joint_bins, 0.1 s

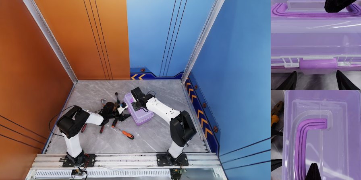R joints 35 97 76 -41 7 6, 349 -83 134, 44 16 -88, 45 -89 6, 0. L joints -32 109 42 38 29 14, 335 -2 54, 39 -81 -43, -90 -44 2, 70. Camera -131 -65 883, 65 0 -76, -1 -100 0

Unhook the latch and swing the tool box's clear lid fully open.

128 128 128 128 128 128 0 128 128 128 128 128 128 191
